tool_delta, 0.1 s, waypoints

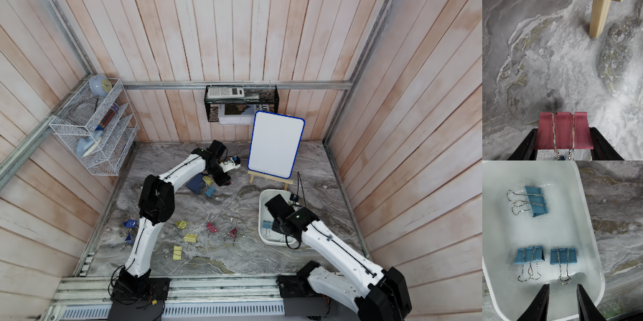R 177 787 311, 14 92 37, 95 -1 -32, 33. L -74 840 564, 35 92 16, 46 -3 -89, 49. Camera 895, 0 78 63, 100 0 0

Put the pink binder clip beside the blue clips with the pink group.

R499500500500500499501 L500516447502501501458
